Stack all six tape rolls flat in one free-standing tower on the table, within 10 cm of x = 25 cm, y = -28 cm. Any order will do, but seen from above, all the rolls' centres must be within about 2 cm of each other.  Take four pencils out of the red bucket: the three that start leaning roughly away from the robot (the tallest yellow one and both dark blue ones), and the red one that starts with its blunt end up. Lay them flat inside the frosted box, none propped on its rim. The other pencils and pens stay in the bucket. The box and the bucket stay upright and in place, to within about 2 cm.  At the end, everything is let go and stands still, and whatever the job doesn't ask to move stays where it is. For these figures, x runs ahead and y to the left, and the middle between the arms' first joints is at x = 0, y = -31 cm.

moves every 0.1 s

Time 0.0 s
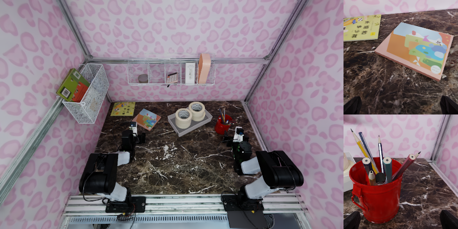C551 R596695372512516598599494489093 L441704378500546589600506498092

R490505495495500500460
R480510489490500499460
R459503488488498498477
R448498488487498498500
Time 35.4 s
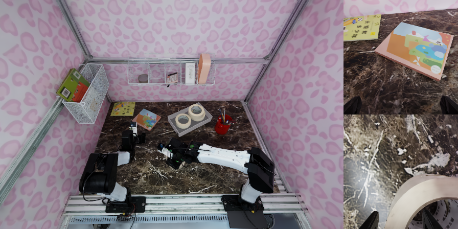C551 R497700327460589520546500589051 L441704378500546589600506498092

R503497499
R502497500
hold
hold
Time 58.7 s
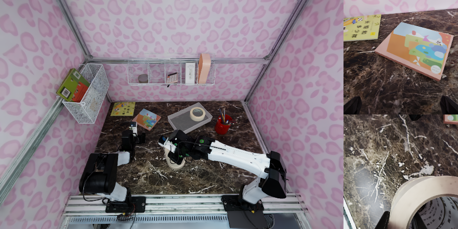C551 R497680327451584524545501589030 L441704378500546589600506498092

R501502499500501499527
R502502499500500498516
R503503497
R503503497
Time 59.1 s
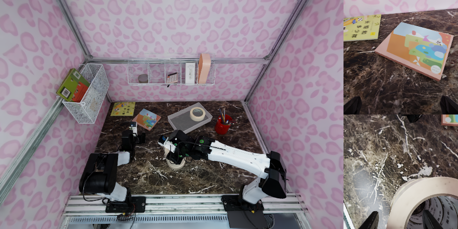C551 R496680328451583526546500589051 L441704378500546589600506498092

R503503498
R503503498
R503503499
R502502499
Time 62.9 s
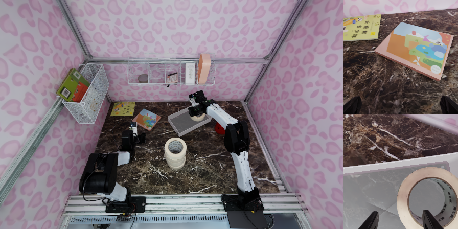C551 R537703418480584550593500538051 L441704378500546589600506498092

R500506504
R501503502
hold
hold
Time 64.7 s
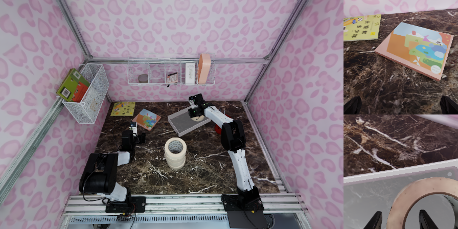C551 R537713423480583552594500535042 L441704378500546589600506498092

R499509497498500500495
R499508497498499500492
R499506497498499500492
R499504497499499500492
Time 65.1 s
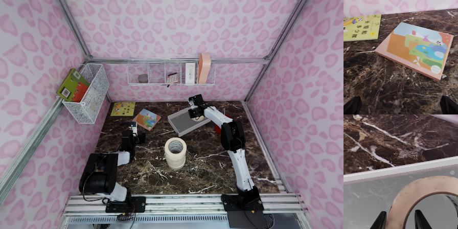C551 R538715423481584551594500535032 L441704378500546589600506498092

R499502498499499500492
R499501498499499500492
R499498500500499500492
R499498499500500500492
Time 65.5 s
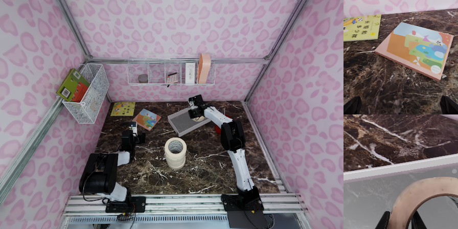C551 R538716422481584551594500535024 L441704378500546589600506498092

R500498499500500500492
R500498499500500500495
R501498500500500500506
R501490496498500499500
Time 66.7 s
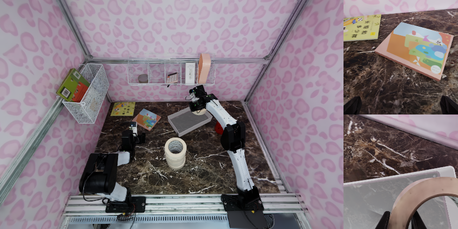C551 R537697422481584550594500535024 L441704378500546589600506498092

R498499496
R497494499
R496490502
R496490502
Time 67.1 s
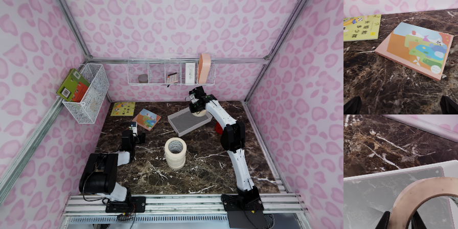C551 R537699421481586548593500535024 L441704378500546589600506498092

R498490502
R499491503
R500491503
R500491503
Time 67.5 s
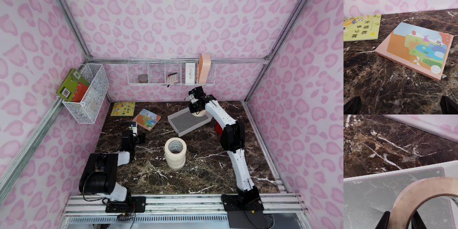C551 R536699421482585549594500535024 L441704378500546589600506498092

R500492503
R500492502
R500493501
R500493501
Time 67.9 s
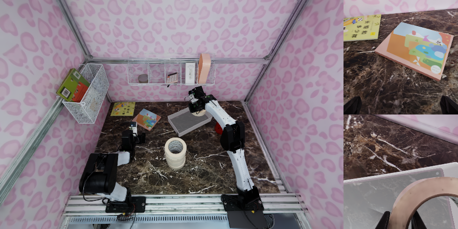C551 R536698421482585550594500535024 L441704378500546589600506498092

R500494501
R500494500
R501494500
R501495500
R500497500
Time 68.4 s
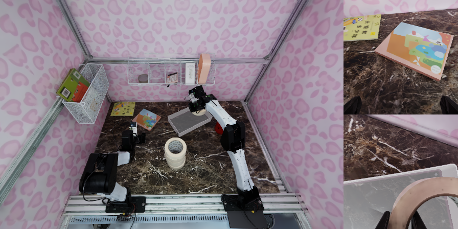C551 R536696421481584551594500535024 L441704378500546589600506498092

hold
R501503500
R500503500
R496494487499497499500
R491485475499495498500
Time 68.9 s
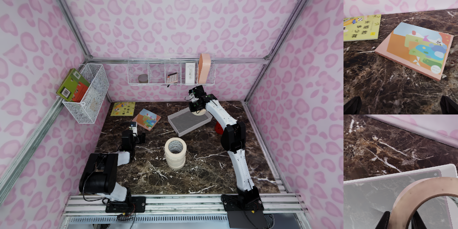C551 R536696421481584551594500535024 L441704378500546589600506498092

R483473451499491496500
R475463434500487494500
R471460422501484493500
R471462419500483492500
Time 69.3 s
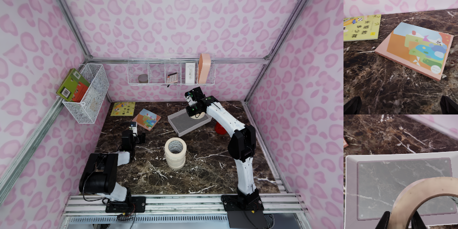C551 R528682400478584549588496547024 L441704378500546589600506498092

R475470419499482490500
R479477419497483489500
R480482418497482488500
R481482418497481489500
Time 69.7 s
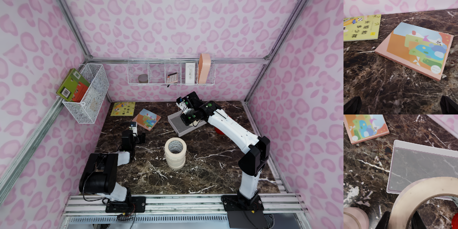C551 R518669377473584548579491560024 L441704378500546589600506498092

R478479419498478491500
R476477421499476493500
R471483424498474499500
R466488428497473505500
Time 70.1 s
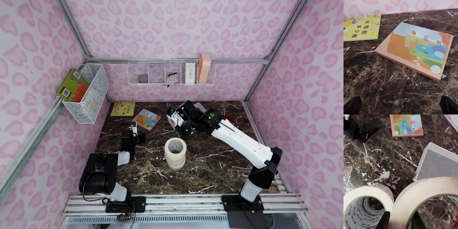C551 R507656349461583540559489580024 L441704378500546589600506498092

R465504433493480507500
R465521436490486506500
R471537454491492503500
R479544471492496501500
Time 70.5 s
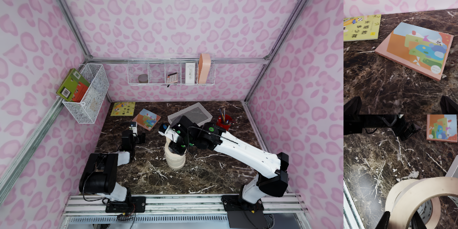C551 R498660329451583528545497589024 L441704378500546589600506498092

R489539489495500500500
R494529498497501501500
R496520500
R498517500498500501500
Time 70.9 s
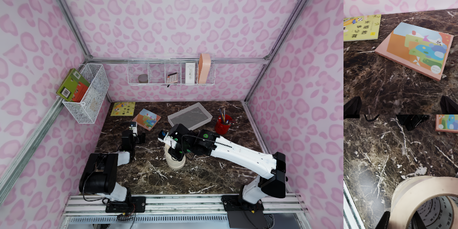C551 R498669327452584526546499589024 L441704378500546589600506498092

R498513500
R497510500
R497509499
R498510499
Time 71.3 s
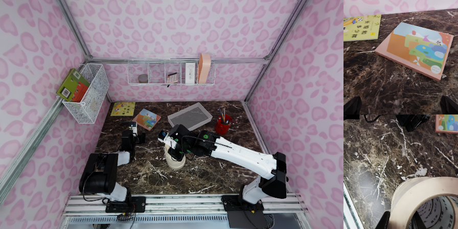C551 R497669327451583527546499589024 L441704378500546589600506498092

R499510499498500498528
R499510499498500498528
R500511498498500498517
R501511498497500497500
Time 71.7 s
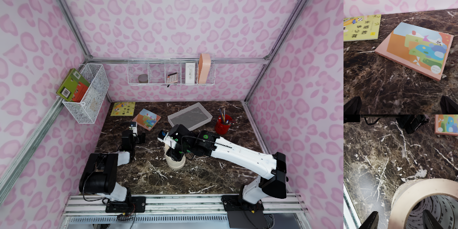C551 R497669328450582527546499589051 L441704378500546589600506498092

R502511498497500497500
R501508498498500498500
R501508498498500498500
R501508498
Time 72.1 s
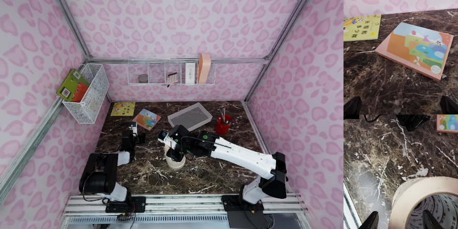C551 R497670327451583526546500589051 L441704378500546589600506498092

R501505499
R501504500
R501503500
R501502500
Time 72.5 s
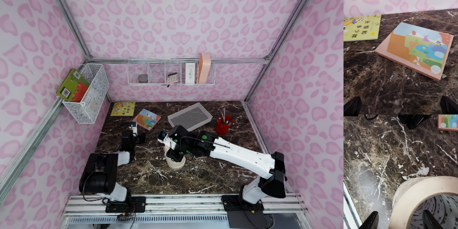C551 R497671327451584525546500589051 L441704378500546589600506498092

hold
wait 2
R505489497500500498500
R510478495499500497500
R510460499504502501500
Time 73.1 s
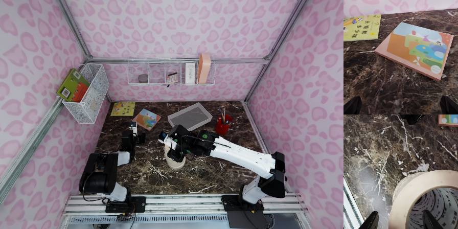C551 R498671326454585524546500589051 L441704378500546589600506498092

R508446505510504506500
R517441516520510512495
R528434526529516518495
R544439540536523520492
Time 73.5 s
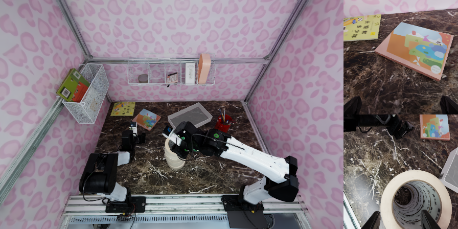C551 R504657330450576540553491584046 L441704378500546589600506498092

R554447552540528520492
R559467562539532515492
R563479569538534510492
R563488569535535506492
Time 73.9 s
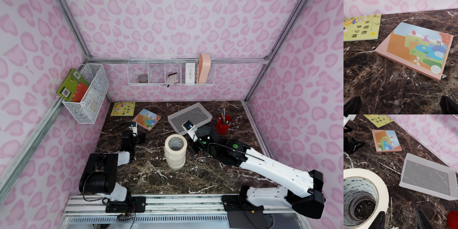C551 R523657345461555574575473560034 L441704378500546589600506498092

R563491565534535504492
R563493561532536503495
R565494557531536502500
R565495555530538502500
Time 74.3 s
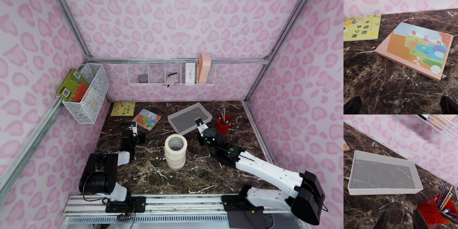C551 R544667363492537593588459524028 L441704378500546589600506498092

R565500553528539501500
R565504549526541501500
R567504546526542503500
R561501539524538503500
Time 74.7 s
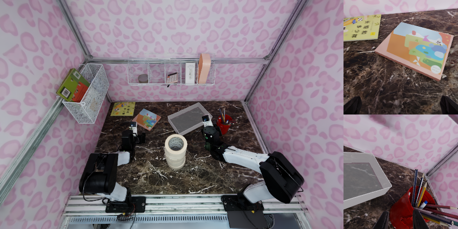C551 R561678378525523594587452488028 L441704378500546589600506498092

R555500532521534503500
R540495522517526503500
R528490517514519502500
R515482510512512503500
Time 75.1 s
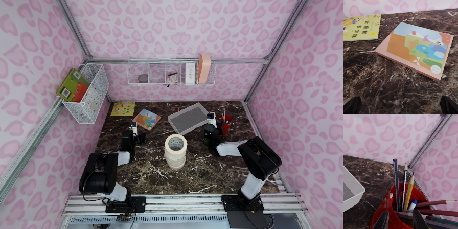C551 R575686387551513585578452460028 L441704378500546589600506498092

R509480505510508502500
R505481502508505502500
R504484502506504502500
R503486502505504501500
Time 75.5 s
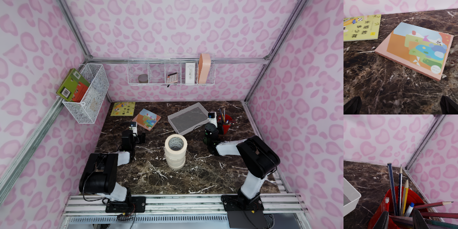C551 R576684387553511584578455457028 L441704378500546589600506498092

R503486502505504501500
R503488501504503501500
R503493500503502501500
R502497500
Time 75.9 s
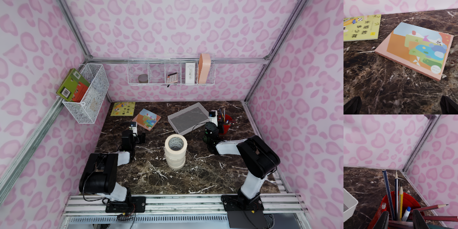C551 R577682388556508583577457453028 L441704378500546589600506498092

R501498500
hold
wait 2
R503500505
R506500511501499501500
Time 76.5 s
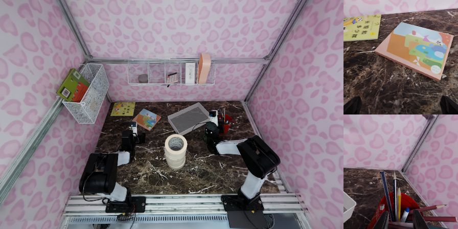C551 R577681388556508582577458452028 L441704378500546589600506498092

R508501515
R507503517501498500500
R504505516
R503505515500497500500
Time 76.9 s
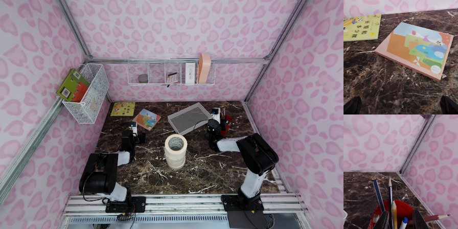C551 R582681392558506581576459449028 L441704378500546589600506498092

R503504514
R503504513501498500500
R500504509
R497505506
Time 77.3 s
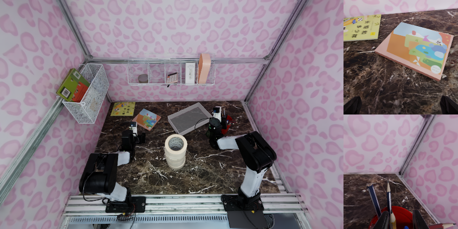C551 R584681395559506581575459448028 L441704378500546589600506498092

R496503503499497500495
R496502503500497500495
R496503503499497500492
R496503503499497500492
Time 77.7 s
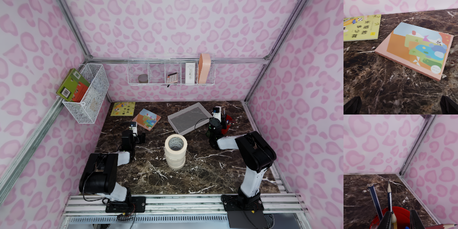C551 R584681395558505581576460448020 L441704378500546589600506498092

R497503502499498500492
R498503501499498500492
R499503501499499500493
R499503500499500500495
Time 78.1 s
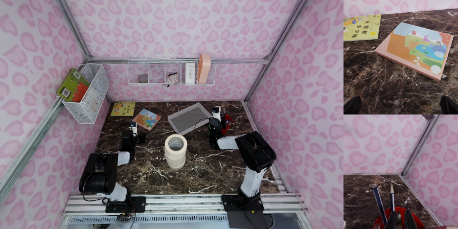C551 R583681396556506582577460450008 L441704378500546589600506498092

R500502500499500500495
R500502500499500500495
R500502500499500500495
R501502499499500500495
R501501499499500500495
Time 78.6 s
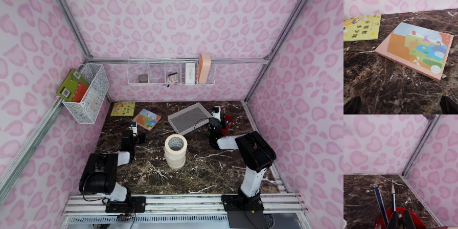C551 R583682396556506583577459451006 L441704378500546589600506498092

R498497500498501499506
R495492500497501499500
R492484500497501499500
R491475499
